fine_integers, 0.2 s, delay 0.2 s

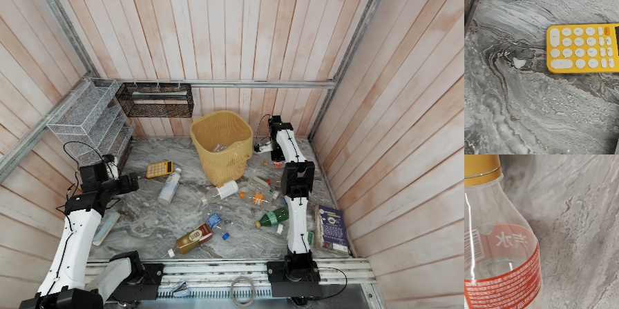R 533 -315 104, 27 -21 -94, 96 -2 28, 90. L 292 366 226, 72 14 -68, 20 -98 1, 94. Camera -125 -57 882, 64 -2 -77, -2 -100 1
53292,-31530,10365,20236,19223,703,9014,29172,36562,22553,-27946,-2923,-12315,9410

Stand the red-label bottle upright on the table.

52532,-32564,3821,20428,20000,-1269,8990,29185,36566,22571,-27928,-2940,-12343,9438
